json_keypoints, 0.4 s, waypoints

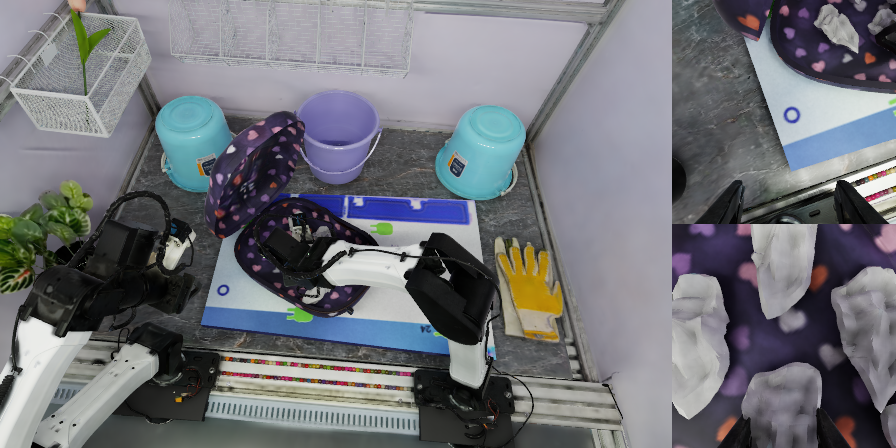R 240 49 50, 49 14 -86, 26 -97 -1, 38. L 122 260 182, 47 -17 -86, -34 -94 0, 57. Camera -154 -32 865, 53 2 -85, 7 -100 2
{"right": {"points": [180.5, 32.2, 152.8, 232.0, 77.5, 50.1, 247.3, 21.1, 49.5]}, "left": {"points": [65.3, 280.5, 286.1, 108.8, 223.4, 182.4, 135.1, 295.9, 182.3]}}

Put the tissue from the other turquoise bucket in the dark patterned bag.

{"right": {"points": [180.2, 31.3, 152.5, 232.1, 73.7, 49.3, 246.3, 21.2, 49.2]}, "left": {"points": [65.3, 280.6, 285.8, 108.7, 223.1, 182.2, 135.3, 296.4, 182.1]}}
